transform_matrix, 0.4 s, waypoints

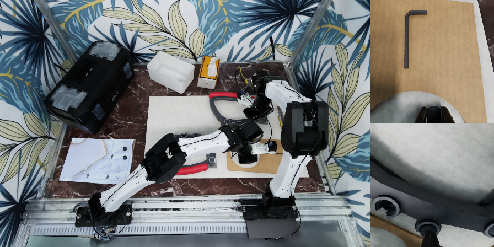R 358 -300 59, 0 0 -100, 52 -85 0, 0. L 200 -290 22, -9 -60 -79, -99 12 3, 16. Camera -114 6 887, 49 -1 -87, -4 -100 -1
right matrix: 0.854 0.521 0.000 0.358 0.521 -0.854 -0.004 -0.300 -0.002 0.004 -1.000 0.059; gripper: 0.000
left matrix: -0.078 -0.993 -0.093 0.200 -0.788 0.118 -0.604 -0.290 0.611 0.027 -0.791 0.022; gripper: 0.016

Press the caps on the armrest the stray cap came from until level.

right matrix: 0.848 0.517 -0.111 0.336 0.520 -0.854 -0.005 -0.299 -0.098 -0.054 -0.994 0.025
left matrix: 0.036 -0.999 0.011 0.223 -0.778 -0.035 -0.627 -0.221 0.627 0.014 -0.779 0.092; gripper: 0.008
